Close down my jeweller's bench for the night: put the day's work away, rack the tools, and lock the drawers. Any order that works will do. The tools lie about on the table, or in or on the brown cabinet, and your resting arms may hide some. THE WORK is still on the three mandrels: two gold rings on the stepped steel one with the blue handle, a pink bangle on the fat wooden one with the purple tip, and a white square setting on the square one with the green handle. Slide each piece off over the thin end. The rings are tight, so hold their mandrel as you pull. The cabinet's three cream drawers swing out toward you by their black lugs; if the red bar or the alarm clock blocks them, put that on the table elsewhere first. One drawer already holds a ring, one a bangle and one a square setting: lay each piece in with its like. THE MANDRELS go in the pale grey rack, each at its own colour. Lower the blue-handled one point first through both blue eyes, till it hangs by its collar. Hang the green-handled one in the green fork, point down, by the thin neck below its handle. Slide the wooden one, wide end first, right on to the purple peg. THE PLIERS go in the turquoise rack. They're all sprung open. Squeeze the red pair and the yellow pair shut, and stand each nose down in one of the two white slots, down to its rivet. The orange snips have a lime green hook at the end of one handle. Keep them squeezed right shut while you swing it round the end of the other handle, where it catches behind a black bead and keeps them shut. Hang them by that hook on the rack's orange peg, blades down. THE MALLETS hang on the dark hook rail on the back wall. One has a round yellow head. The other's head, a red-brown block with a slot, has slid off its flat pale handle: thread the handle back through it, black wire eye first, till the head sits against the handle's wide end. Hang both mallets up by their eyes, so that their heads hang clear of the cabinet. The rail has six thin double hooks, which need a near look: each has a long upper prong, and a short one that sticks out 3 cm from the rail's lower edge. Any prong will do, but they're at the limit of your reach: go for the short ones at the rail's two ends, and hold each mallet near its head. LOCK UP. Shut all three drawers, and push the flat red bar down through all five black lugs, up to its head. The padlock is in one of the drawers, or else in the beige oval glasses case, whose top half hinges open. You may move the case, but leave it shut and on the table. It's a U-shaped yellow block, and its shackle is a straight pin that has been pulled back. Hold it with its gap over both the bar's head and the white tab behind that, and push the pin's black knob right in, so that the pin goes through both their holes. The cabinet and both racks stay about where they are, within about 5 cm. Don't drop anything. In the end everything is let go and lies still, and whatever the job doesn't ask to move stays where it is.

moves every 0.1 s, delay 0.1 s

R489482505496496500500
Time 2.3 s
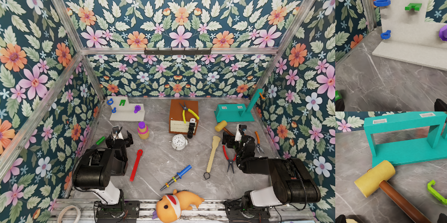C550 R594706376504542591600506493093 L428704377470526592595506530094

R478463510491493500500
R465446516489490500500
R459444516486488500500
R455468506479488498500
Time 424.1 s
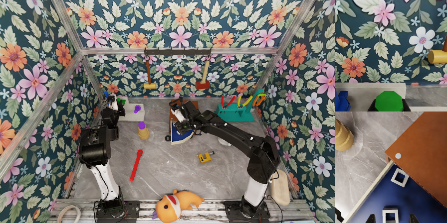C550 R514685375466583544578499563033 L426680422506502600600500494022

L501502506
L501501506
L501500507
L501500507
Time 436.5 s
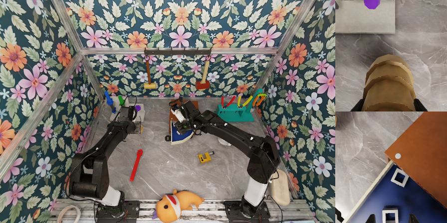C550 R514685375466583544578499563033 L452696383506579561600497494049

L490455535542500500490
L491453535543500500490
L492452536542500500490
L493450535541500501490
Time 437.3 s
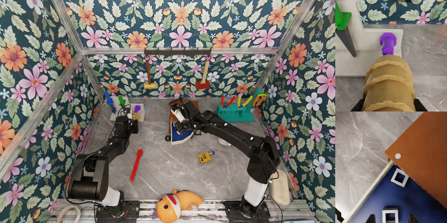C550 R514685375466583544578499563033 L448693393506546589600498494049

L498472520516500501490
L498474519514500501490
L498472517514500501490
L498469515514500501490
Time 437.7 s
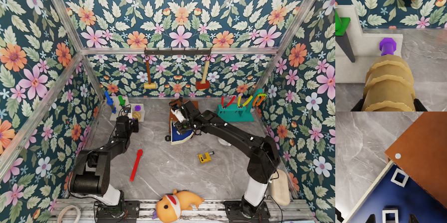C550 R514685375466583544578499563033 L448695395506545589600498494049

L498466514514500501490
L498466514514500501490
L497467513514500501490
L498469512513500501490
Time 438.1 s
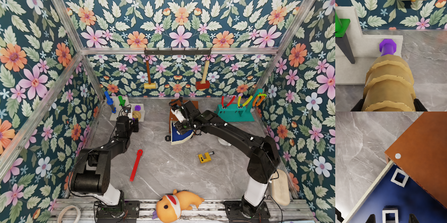C550 R514685375466583544578499563033 L448693396506542591600499494049

L498474510511500500490
L500481507508500500490
L500488504505500500490
L500495501
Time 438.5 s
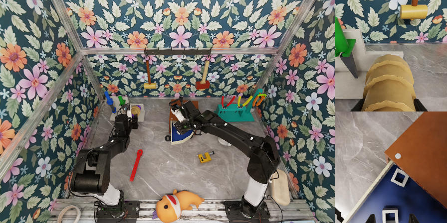C550 R514685375466583544578499563033 L448687399506533594600500494049

hold
hold
hold
hold
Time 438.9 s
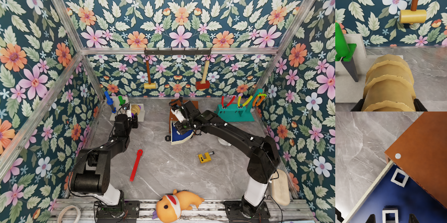C550 R514685375466583544578499563033 L448686399506533594600500494049

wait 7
L499501499
L499501499
L499501499
L499501499
hold
hold
hold
hold
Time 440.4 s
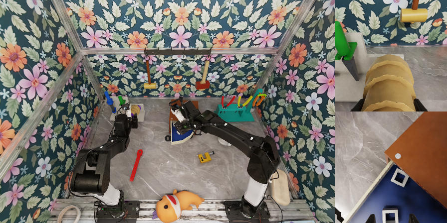C550 R514685375466583544578499563033 L447687399506533594600500494049

hold
L500504500
L500508500
L500512500
L500516500
L500519501
L499521501
L499517501
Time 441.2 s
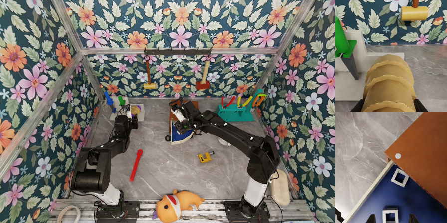C550 R514685375466583544578499563033 L447690399506533594600500494049

L500512501
L500507501
L501507501
L501508500
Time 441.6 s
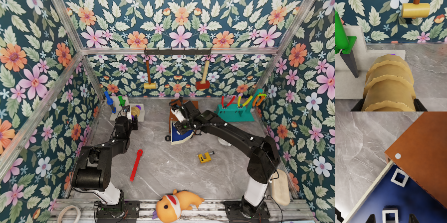C550 R514685375466583544578499563033 L447690399505533594600500494049

L501509503
L501509506
L501507505
L501503507
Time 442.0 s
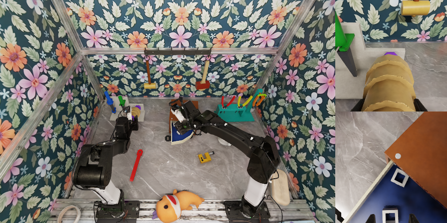C550 R514685375466583544578499563033 L447692400506533594600500494049

L501504508
L500504508
L500503506
L500502504
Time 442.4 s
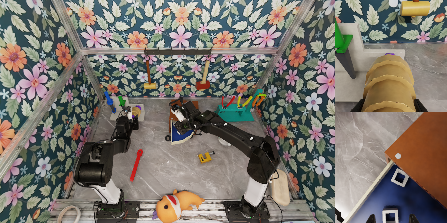C550 R514685375466583544578499563033 L448693401506532595600500493049

L500502504
L500502504
L500502504
L500502503
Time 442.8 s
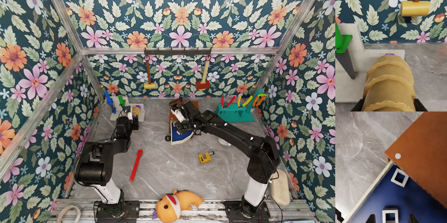C550 R514685375466583544578499563033 L448693402506532595600500493049

hold
hold
hold
hold
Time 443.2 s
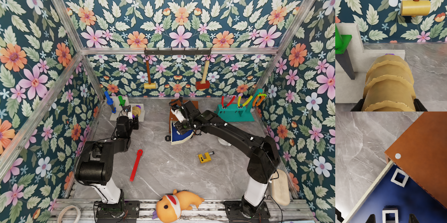C550 R514685375466583544578499563033 L448693402506533594600500493049

hold
L500503504
L499505509
L499507513
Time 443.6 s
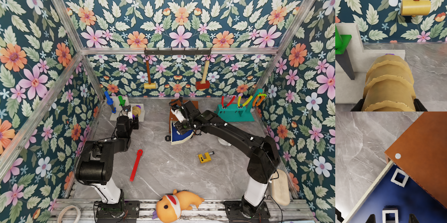C550 R514685375466583544578499563033 L448694403506533594600500493049

L500507513
L500507513
L500507513
L501508513
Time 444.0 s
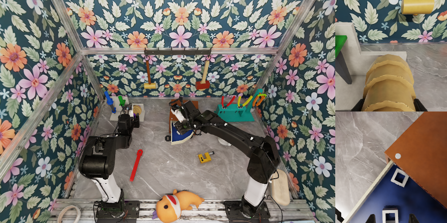C550 R514685375466583544578499563033 L448696408506533594600500494049

L501506512
L501506509
L501503506
L501503505
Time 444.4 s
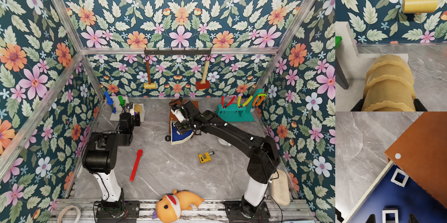C550 R514685375466583544578499563033 L448698411506533594600500494049

L500503506
L500504507
L500504506
L500502504
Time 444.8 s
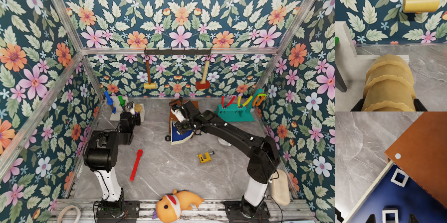C550 R514685375466583544578499563033 L448699413506533594600500494049

hold
hold
hold
R512493495500501500500 L501500500500500500524
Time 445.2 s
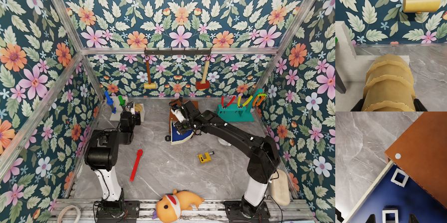C550 R514685375466583544578499563033 L448699413506533594600500494049

R524486490500503501500 L500500500500500500524
R534480485500504500500 L500501500500500500521
R544476487500505500500 L500500486
R547478491499506500500 L501498473
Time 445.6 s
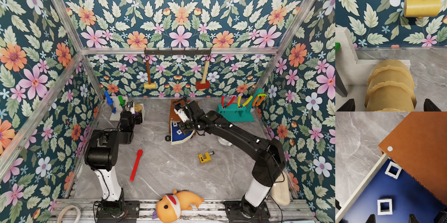C550 R521679373466582547580499560033 L448698414505531595600501495072

R546487493497506499500 L500496464
R545496498496507498500 L508486463496502500490
R544501501495507498500 L516481466494503500490
R543502504495507498500 L521486467490504501494
